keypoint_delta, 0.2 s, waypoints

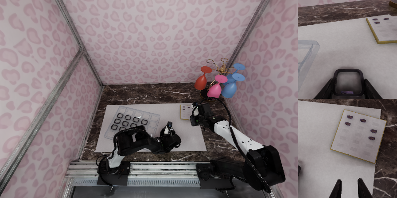R 269 785 409, -11 85 51, 99 3 16, 26. L 100 859 377, 20 44 87, 97 1 -23, 48. Camera 887, -4 79 61, 100 5 0

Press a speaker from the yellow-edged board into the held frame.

R504499506498492513506489516 L494507497493503501501501498
